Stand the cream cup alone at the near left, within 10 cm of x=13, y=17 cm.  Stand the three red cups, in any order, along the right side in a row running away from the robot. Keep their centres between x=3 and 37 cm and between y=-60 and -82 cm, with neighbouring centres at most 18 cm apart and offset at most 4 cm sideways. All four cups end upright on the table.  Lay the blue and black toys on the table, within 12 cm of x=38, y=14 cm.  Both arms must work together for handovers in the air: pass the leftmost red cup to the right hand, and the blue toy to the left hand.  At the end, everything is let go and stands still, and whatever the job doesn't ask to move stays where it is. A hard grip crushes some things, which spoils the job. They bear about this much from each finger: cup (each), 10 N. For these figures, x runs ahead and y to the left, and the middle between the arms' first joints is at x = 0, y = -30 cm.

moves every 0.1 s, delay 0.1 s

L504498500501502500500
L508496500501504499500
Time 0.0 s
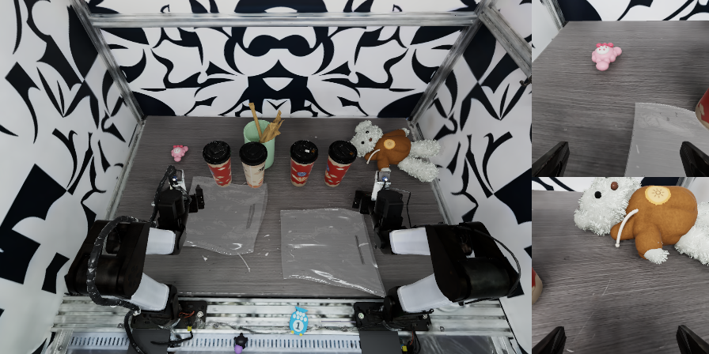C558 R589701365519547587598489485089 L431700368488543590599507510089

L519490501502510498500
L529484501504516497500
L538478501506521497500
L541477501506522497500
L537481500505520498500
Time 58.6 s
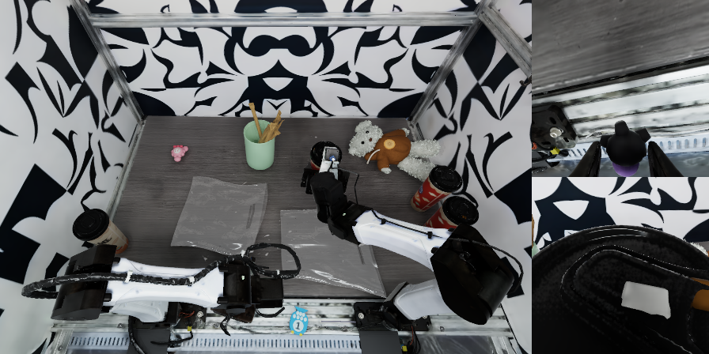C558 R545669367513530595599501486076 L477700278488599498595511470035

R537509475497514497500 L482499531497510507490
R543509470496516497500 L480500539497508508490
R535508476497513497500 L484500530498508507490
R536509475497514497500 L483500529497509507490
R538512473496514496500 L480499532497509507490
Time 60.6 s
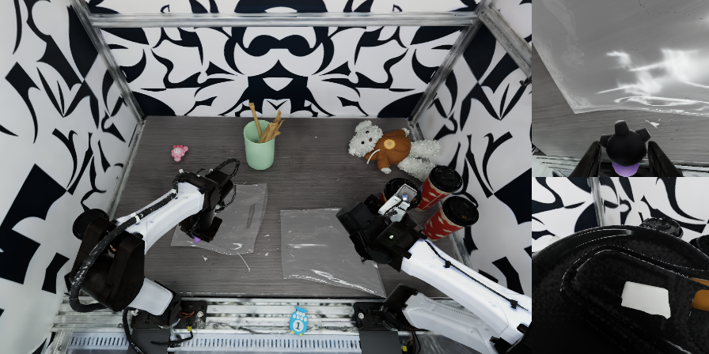C558 R589666333564534569573504432076 L446699327474596495590522463035

R540498472498516493500 L473503526501504497490
R546496468498518494500 L467503530501502496490
R537496474498514493500 L475502525501503496490
R537497473497513493500 L475503523501504495490
R538499472496514493500 L472503523501503494490
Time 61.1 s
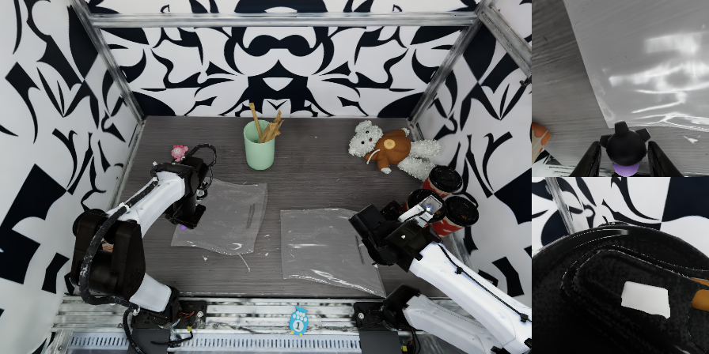C558 R599665325573534559561506421076 L436698334477597495591520464035

R544500468495517493500 L466503526501501493490
R535503473494513492500 L475503522502502493490
R533507474492512491500 L477503522502503492490
R534508474490512491500 L475503522502503491490
R539508472490515492500 L468504526502501490490
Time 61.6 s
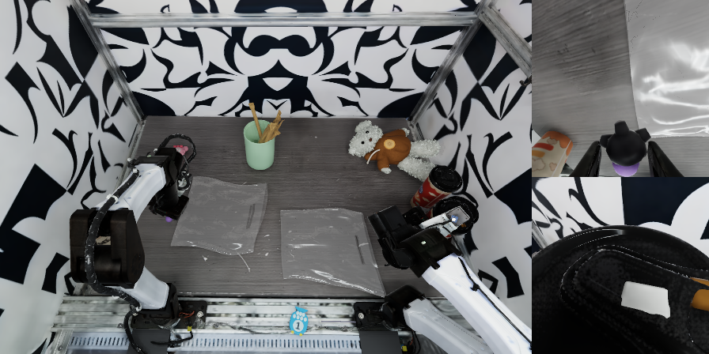C558 R614664315585533542542508410076 L421698343483598495594514468035

R529507479491511493500 L475504521502501492490
R524512486491509495500 L476504521503502492490
R523517490490509496500 L475504522503503491490
R528521488491512497500 L468504526503501490490
R521517492492508498500 L474504519502501492490
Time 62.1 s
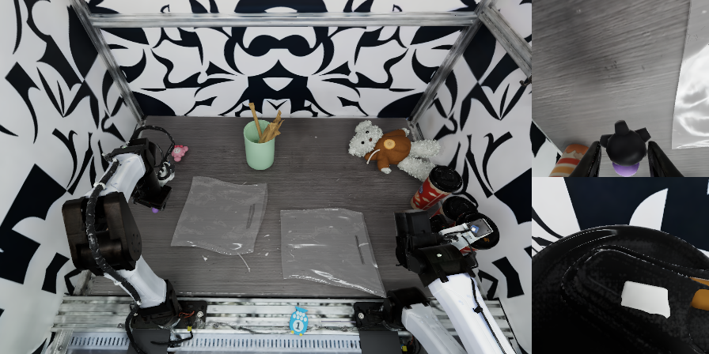C558 R624666308592530526526505404076 L409698351489599497595510471035

R518522496493507499500 L476509517502502492490
R518526498494507500500 L478511516502502491490
R519531497494509501500 L476513519502501490490
R514524498494506501500 L482511513501501492490
R508524501495502501500 L492516508501502493490
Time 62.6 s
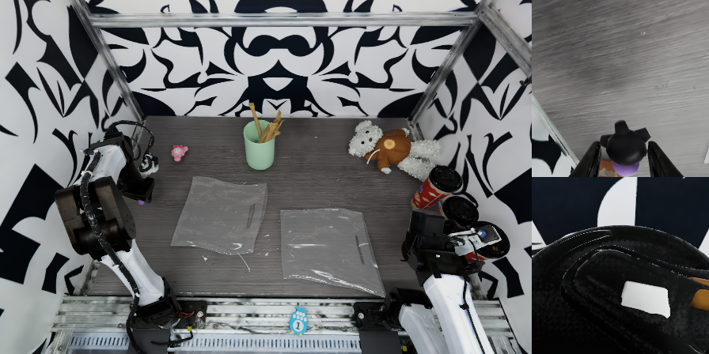C558 R632672306594530513513502401076 L397701357494600498596505474035

R505525500497501500500 L499519505501503494490
R504528498496501501500 L499522506501502494490
R504526497495501501500 L498523506502501495490
R503522497496501501500 L498522504502501495490
R503519497496501501500 L498518503502501496490
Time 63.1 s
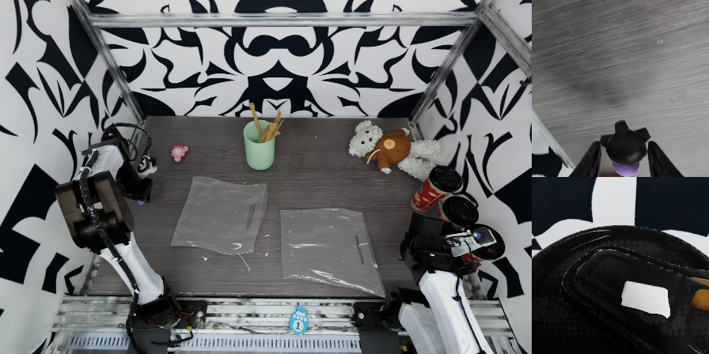C558 R633678307595530512512503401076 L397705359497600498596503472035

R502518496495501501500 L500518501501501496490
R501519496495500501500 L501519501501501496490
R501520495495500501500 L502520499500501496490
R501521494494500501500 L502521499500501496490
R501518495494500501500 L502519499500500496490
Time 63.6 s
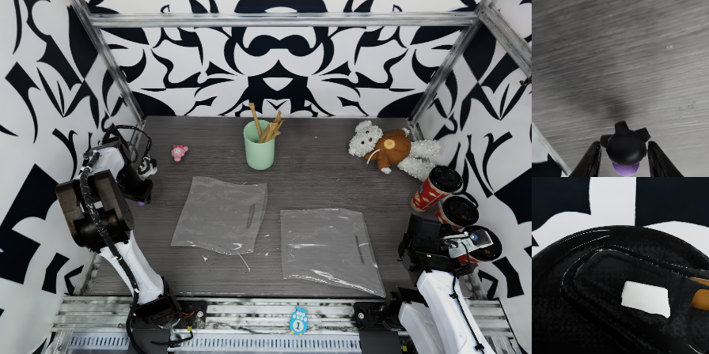C558 R633681307595530512512504401076 L396708359496600499596503472035

R501516495494500501500 L502516499501501496490
R501514495494500501500 L502513499501500496490
R501513494494501501500 L502511499501500496490
R501513494494501501500 L502510500501501496490
R500513493494501501500 L502510499500501496490
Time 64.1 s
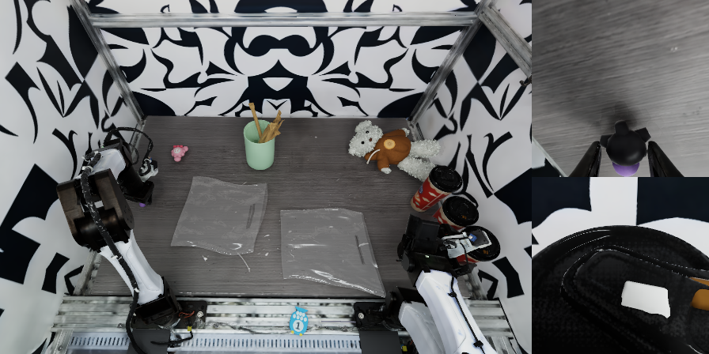C558 R633682307595530512512502401076 L396710359497600499596502472035

R500511494495500501500 L501509499500500496490
R500506496497500501500 L501507499500500497490
R500503498 L501504499
hold
hold
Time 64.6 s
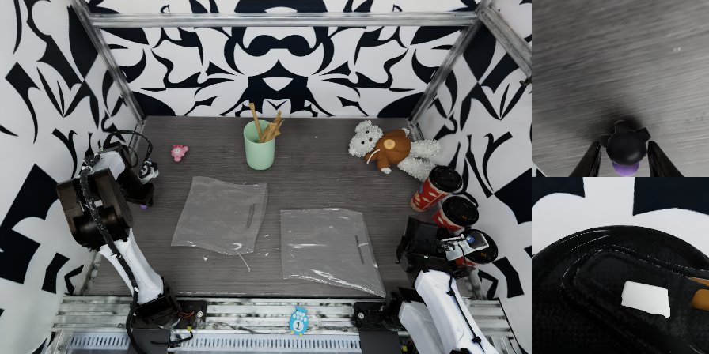C558 R633684306595531511511500401076 L397712359500600499596499472035

hold
hold
hold
hold
hold
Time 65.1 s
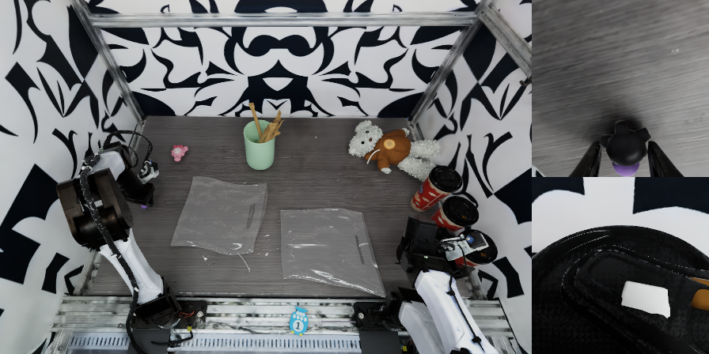C558 R633685306594531510511499401076 L397712359500600499596499472035

R500499500500500500512 L500499500500500500519
R500499500500500500512 L500499500500500500519
R500499501500500500507 L500499500500500500513
hold
hold
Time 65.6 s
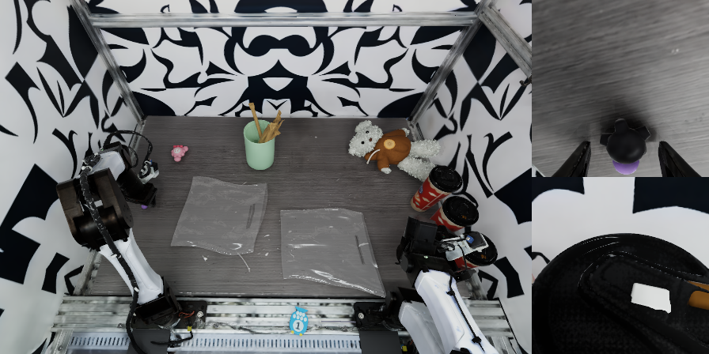C558 R633685306594532510511498401088 L397712359500600499596499472053

hold
R497499500501498500500 L500497500
R493499500501496500500 L500495500
R488499499500494500500 L500488500
R484501499500492500500 L500482500
R482502496499491500500 L499472502
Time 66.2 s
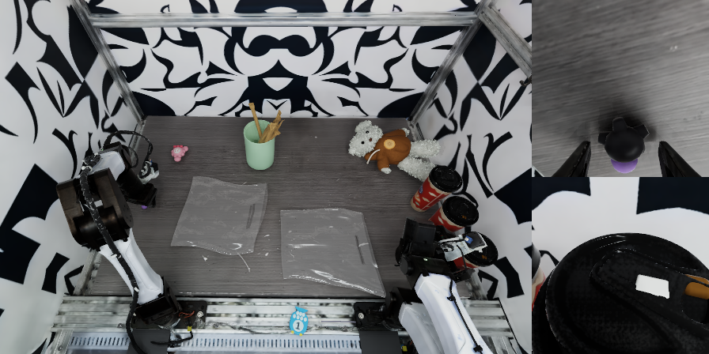C558 R629684307593532519520500402088 L397711358501600497596498472053

R481501493499491499500 L498464503
R474496492498488499500 L498462502
R468491491497485499500 L499463500
R466489499494487505500 L500469499
R469492504490491509500 L500474499
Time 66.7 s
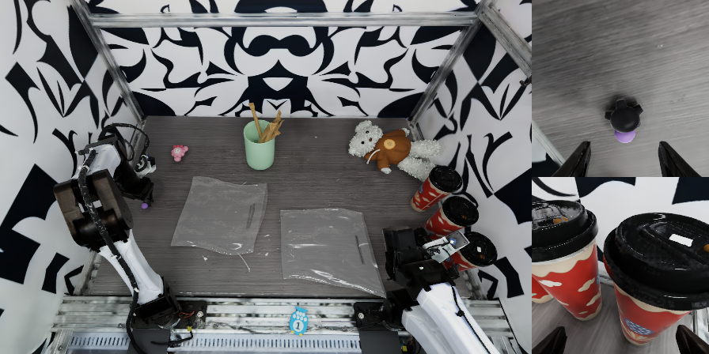C558 R616682310584536541544500410088 L397703359501600497596498472053

R474499509486496512500 L500480500
R473505514485496516500 L499483501
R468508514484494519500 L499484502503500502500
R462509513484491520500 L498485503503500502500
R457512503482489519500 L498485503503500502500
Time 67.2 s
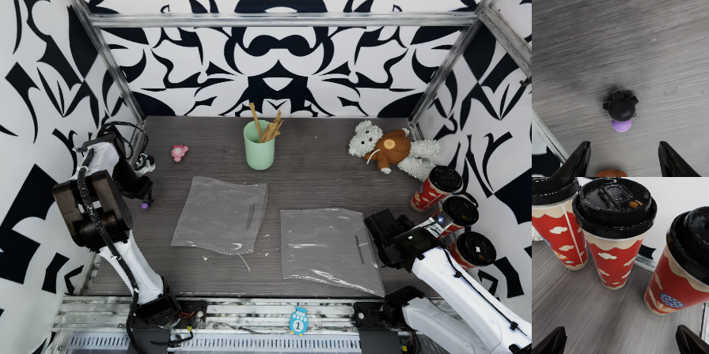C558 R603681319571559539553493415088 L397702358502600496596497472053

R454514493481488518500 L498485503503500502500
R465512487485491513500 L498486503503500502500
R467512480486493511500 L499490502
R467511475486494510500 L499496500
R466510475486494510500
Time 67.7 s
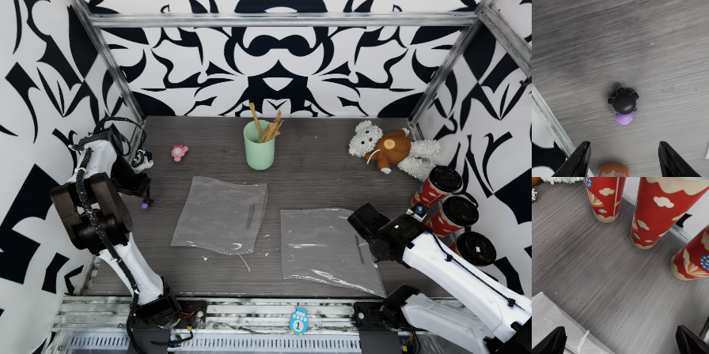C558 R588685317554575539566490426088 L397698359500600499596499472053

R466509473486495510500 L500502499
R467509470486496509500 L500502500
R465509468486495509500 L499502500
R478507474489498506500 L500502500
R479506473489498505500 L500502500
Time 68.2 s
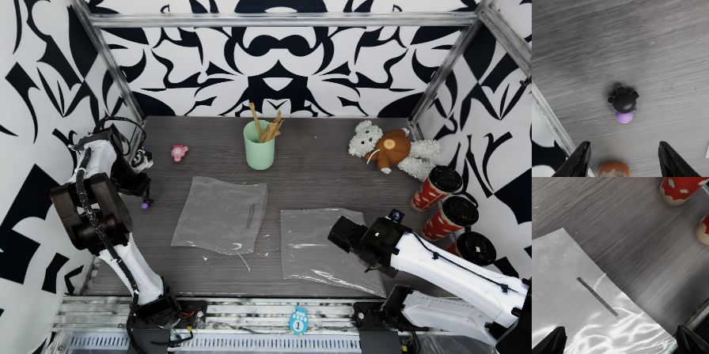C558 R572688310538586534577491437088 L397698359500600499596500472053

R477506471489497505500 L500502500
R469507468488494506500 L500502500
R477506474490497504500 L500502500
R478506473490498504500 L500502500
R475506472490497505500 L500502500
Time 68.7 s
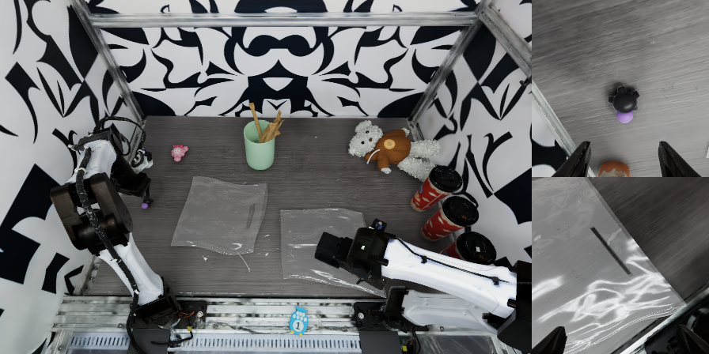C558 R561691302529592527583490444088 L397698359500600499596500472053

R469507468489495506500 L500502500
R476506475491497505500
R475506475491497505500
R472506473491496505500
R466507469490494506500
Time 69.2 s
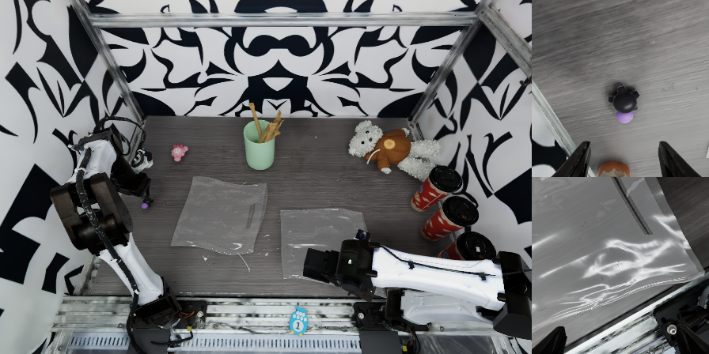C558 R548694291518596519589492455088 L397698359500600499596500472053

R474506475492496505500
R474506474492497505500
R472506473492496505500
R467507469491494505500
R474506474492496504500
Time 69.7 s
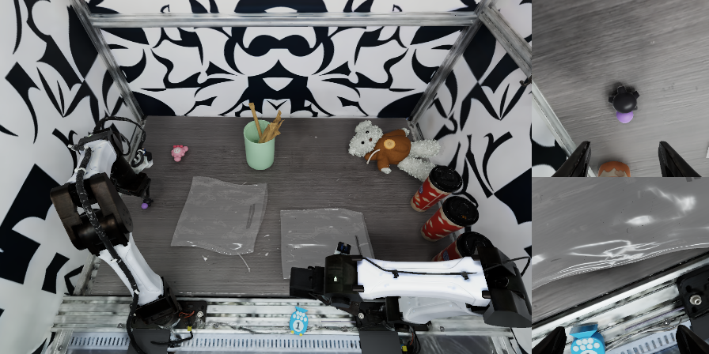C558 R536696282509599512594495465088 L396698359500600499596500472053

R477505477492497504500
R480504479493498503500
R480504479494497503500
R483504481494497502500
R487504484495498502500
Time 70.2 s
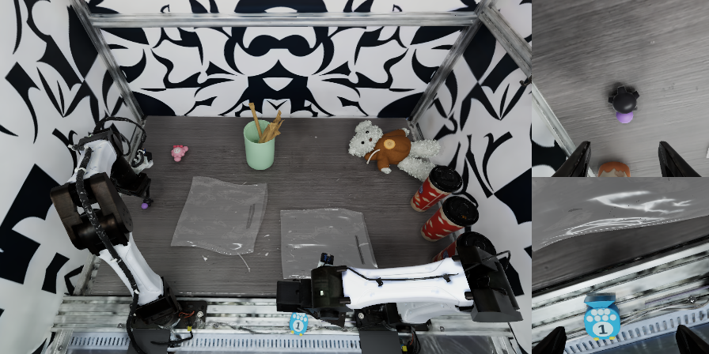C558 R528698275503600505595499470088 L397698359500600499596499472053

R490503487496499501500
R494502490497500500500
R495502491497500499500
R495502491497500499500
R494503490497499499500
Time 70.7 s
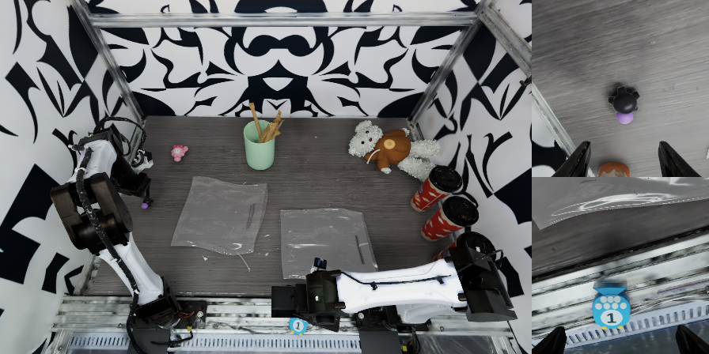C558 R525699273501600503596500472088 L396698359500600499596500472053

R494503489497499500500
R495502491
R498501493
R500501495
R501501495
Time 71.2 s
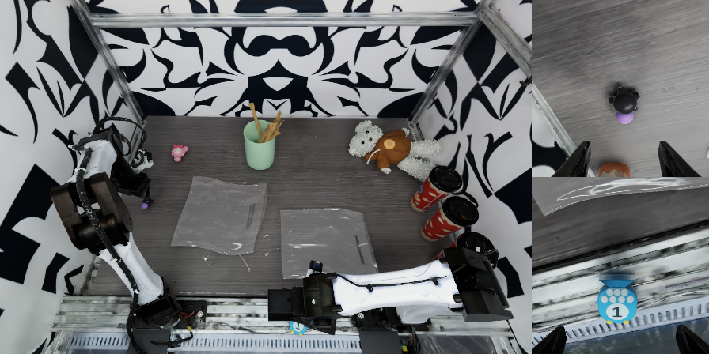C558 R523699272499600502596501473088 L396698359500600499596500472053

R502502495
R502502495
R502501497
R502500498
hold
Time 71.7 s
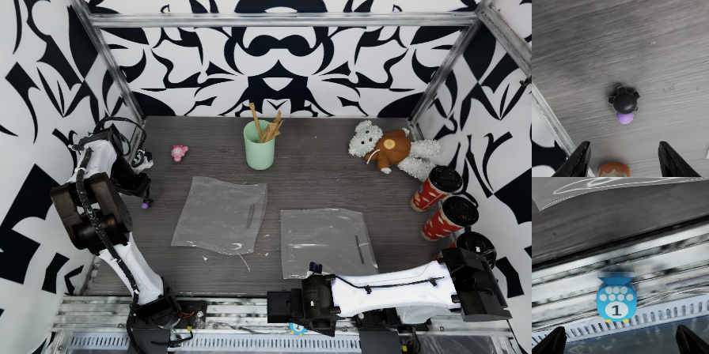C558 R522699270500600501596500472088 L396698359500600499596500472053

R502500500
R503501500
R502501500
R502500500
hold
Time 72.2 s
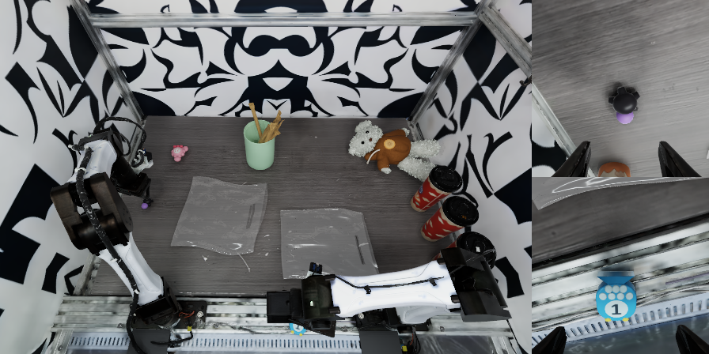C558 R523699270501600500596499472088 L396698359500600499596500472053

hold
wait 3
R498504500
R497508500
R495516499
R493521498
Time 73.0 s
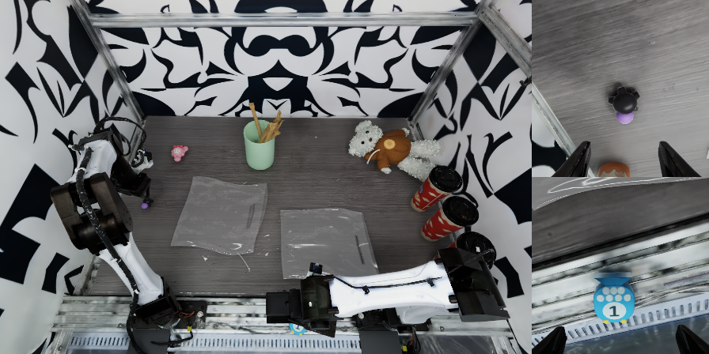C558 R522700270502600500596498472088 L396698359500600499596500472053

R494523498
R496522499
R496518500
R497516500
R498515500
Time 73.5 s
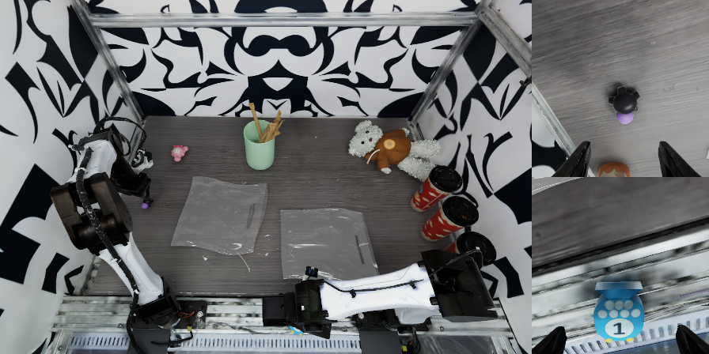C558 R521707270502600500596498473088 L396698359500600499596500472053

R499513500
R500513500
R500513500
R501513500
R501510500
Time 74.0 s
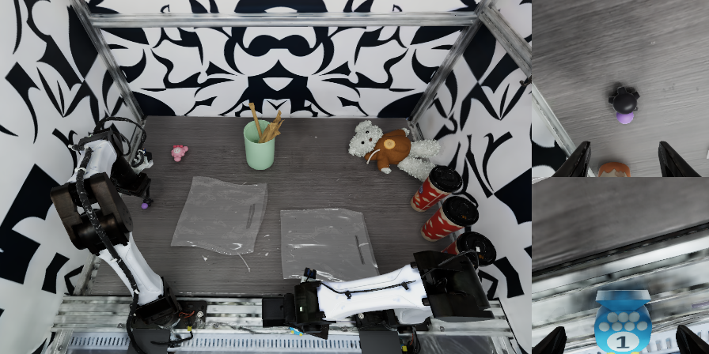C558 R521710270501600500596499472088 L396698359500600499596500472053

R501508500
R501506500
R502506500
R503506500
R503506500
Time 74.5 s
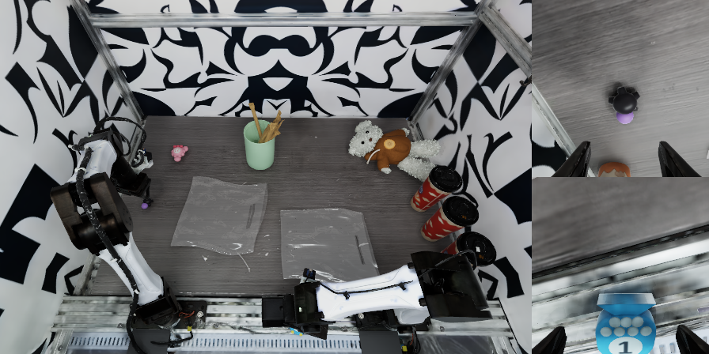C558 R520711270501600500596500472088 L396698359500600499596500472053

R502504500
R501502500
hold
hold
hold
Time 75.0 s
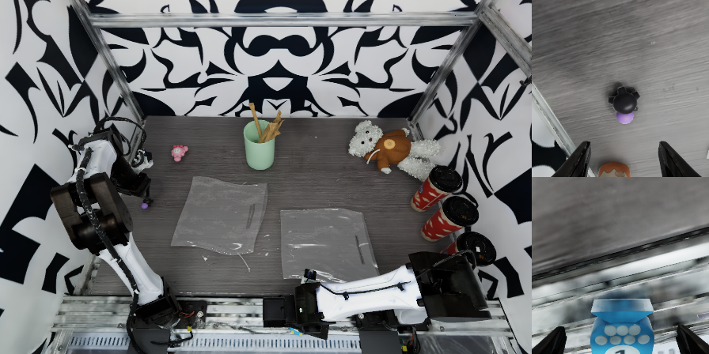C558 R521712270501600501596499472088 L396698359500600499596500472053

hold
hold
R500500500500500500460
R500499500500500500460
R500500500500500500469
R500500500500500500489
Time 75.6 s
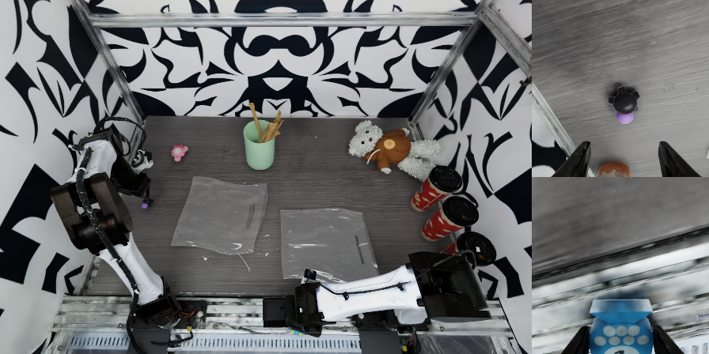C558 R521712270501600500596499472047 L396698359500600499596500472053

R500499500500500500491
R500500500500500500491
R500500500500500500491
R500493500 L506498498502501498500
R500487500 L512496497503501496500
R499473503500500502490 L526491494507503492500
R496460506500500505490 L536481495512504490500
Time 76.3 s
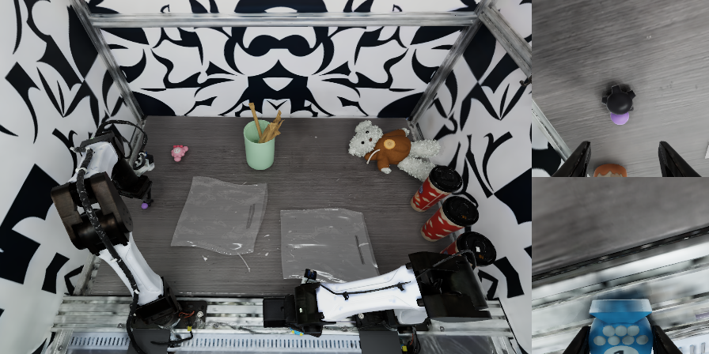C558 R522711270503600501596498472047 L399701357504600496596495472053

R493458507499500507490 L535475497514504490500
R493463512499499509490 L539471501516506489500
R495471516499498510490 L543473502516506487500
R494475518499497512490 L546477498515507486500
R490474520499496516490 L548476497516507485500
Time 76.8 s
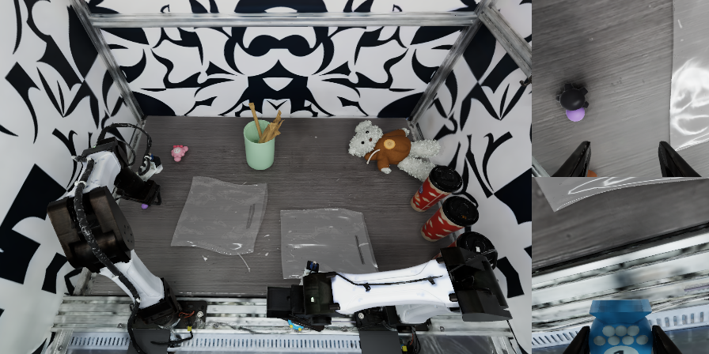C558 R519698274489599500595511472047 L414695351519598508593485467053

R489476521498496518490 L549474497517507484500
R488479520498496518490 L546474498517507485500
R485479520499495520490 L547473498518507484536
R482478519499494521490 L548473497518507483536
R482478518499494521490 L544474498517507484519
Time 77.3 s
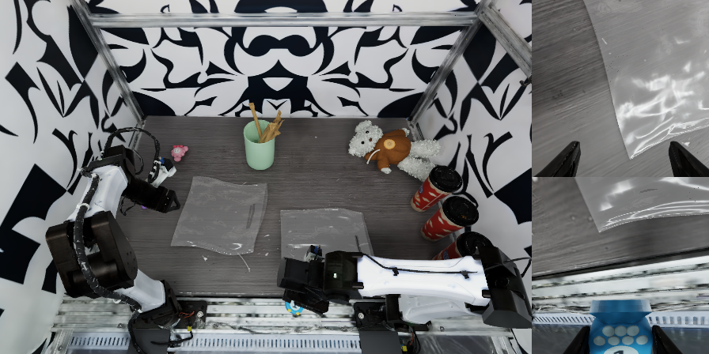C558 R517692282470595497592528471047 L430690346537591520587474457088

R481476519499494522490 L545473498517507483500
R480474520500494524490 L546472497517507482500
R481476518500494523490 L543474496516506484500
R480473518501494524490 L544471495516507483500
R479471519501493526490 L545469495517507481500
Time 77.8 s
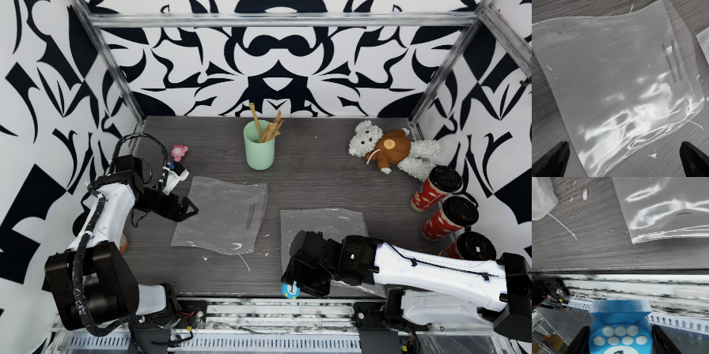C558 R514687290451587495584546471047 L445684342554579528578466447088

R480472517501494524490 L539472496515506483500
R479470519501493526490 L540471494516507482500
R477467519502493528490 L542468493517508481500
R480469518502494525490 L537471494515507483500
R479466519503493527490 L538467493516508481500
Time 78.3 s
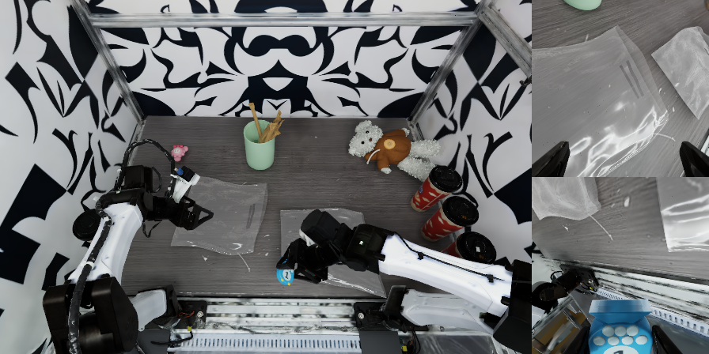C558 R510682298433574492572562470047 L458679337569564533567461436088

R478462521504493529490 L539465492518509480500
R481466518504494526490 L533470493515508483500
R480465520504494527490 L534465491517509482500
R479462522504493530490 L535462491518510480500
R483468519504494525490 L528468491515509483500
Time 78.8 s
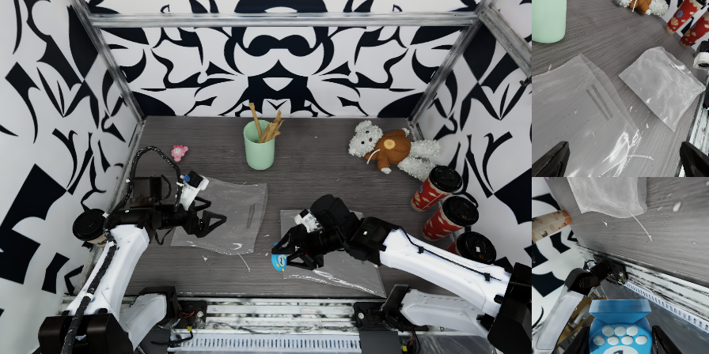C558 R506675304418556490556577470047 L469674332581548534555459427088

R483465521504494526490 L528464490517511482500
R481460522504494529490 L528460489518512481500
R480456528503494533490 L531458482520515479500
R481454532503495534490 L529454479522516478500
R482450529505494534490 L523452480522516479500
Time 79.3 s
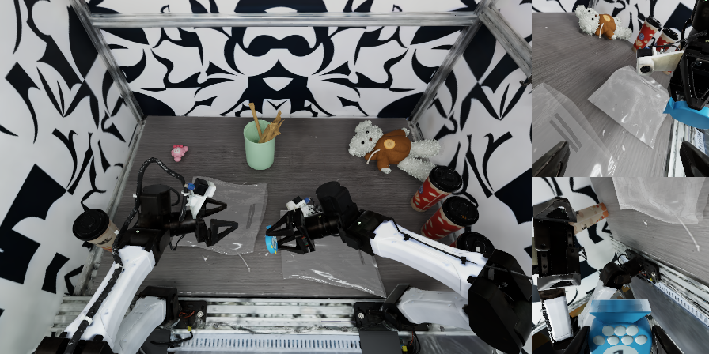C558 R500669315406533489535587466047 L479667327593525528537459417088

R483447526507494534490 L518452480522516480500
R488451519508495529490 L513456484520513484500
R493457513508495523490 L510462485518511487500
R499464505509496517490 L506469488515508492500
R502471502509497513490 L504477491511506495500
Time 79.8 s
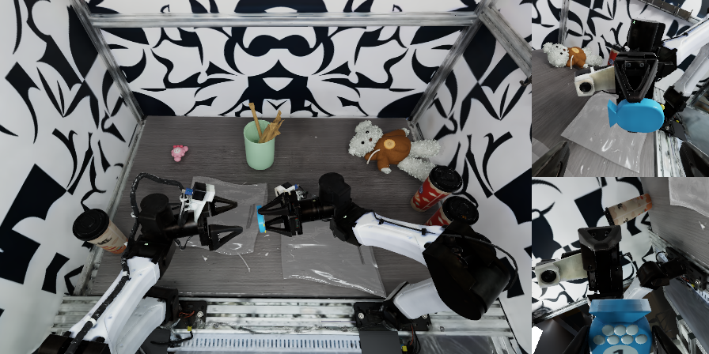C558 R495660322401507486511593466047 L483658322598504519519466408088

R502477502508498509490 L503482492509504497500
R502483502507499507490 L502486493507503498500
R503487503507499505490 L502488494507503498500
R503488503507499505490 L502488494507503498500
R502489502506499505490 L502490495506502499500
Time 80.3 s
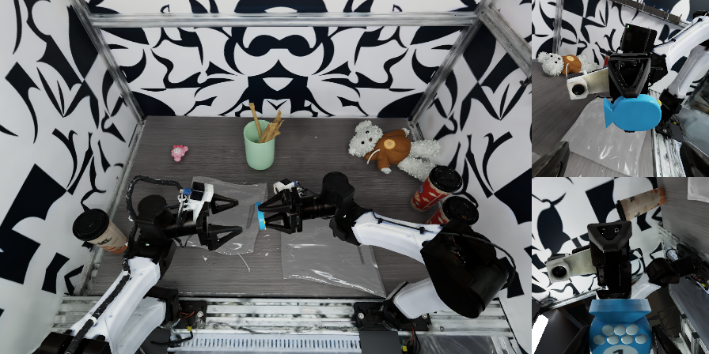C558 R495657323401503485508594468047 L483655322599502517517470406088

R500491501505499504490 L501494496504501499500
R499494500504500502490 L500497498
R499497501
R499498501
R499498501 L500502501
